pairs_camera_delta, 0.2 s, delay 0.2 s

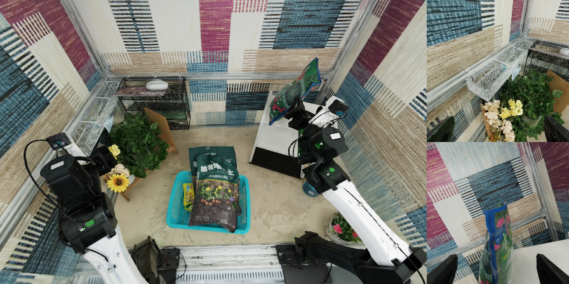R 311 -121 586, 23 -88 42, 92 34 21, 86. L -373 34 516, -54 -50 68, 83 -43 34, 94. Camera 895, -1 -63 -78

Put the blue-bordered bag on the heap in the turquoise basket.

R: position x=+12 y=-52 z=+42 rotation rx=+0.0 ry=-0.1 rz=+0.0 grip=-1 | L: position x=+0 y=+0 z=+0 rotation rx=-0.1 ry=+0.0 rz=+0.0
